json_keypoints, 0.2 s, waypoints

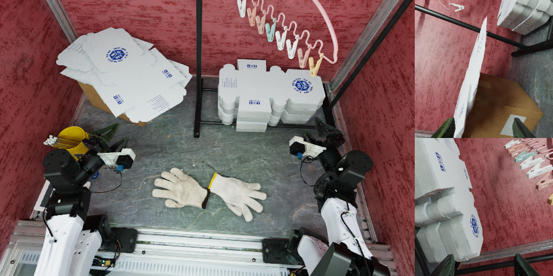R 332 -324 237, 96 29 -4, 12 -27 96, 54. L 264 251 243, 89 -45 -8, -22 -26 -94, 55. Camera -88 -23 853, 50 2 -86, 6 -100 1
{"right": {"points": [217.3, -359.2, 241.5, 327.6, -314.6, 201.4, 336.5, -334.2, 272.3]}, "left": {"points": [157.8, 304.8, 252.5, 256.2, 240.9, 207.5, 272.6, 260.4, 277.9]}}

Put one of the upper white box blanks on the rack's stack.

{"right": {"points": [214.5, -363.3, 260.4, 325.1, -318.4, 221.4, 329.4, -326.0, 294.8]}, "left": {"points": [156.9, 295.6, 280.8, 254.7, 227.6, 241.0, 261.8, 235.4, 314.7]}}
